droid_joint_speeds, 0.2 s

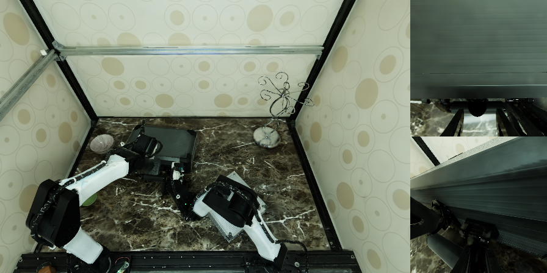R joints 59 126 56 51 27 34, 346 103 51, 83 47 -30, 33 -84 -42, 17. L joints -27 94 66 -37 -7 -15, 356 161 103, 43 -7 -90, -15 -99 1, 40. Camera -120 -54 892, 64 -1 -77, -1 -100 1

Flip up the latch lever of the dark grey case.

[0.00, 0.00, 0.00, 0.00, 0.00, 0.00, 1.00, 0.05, 0.11, 0.06, 0.05, 0.02, 0.05, 0.58]
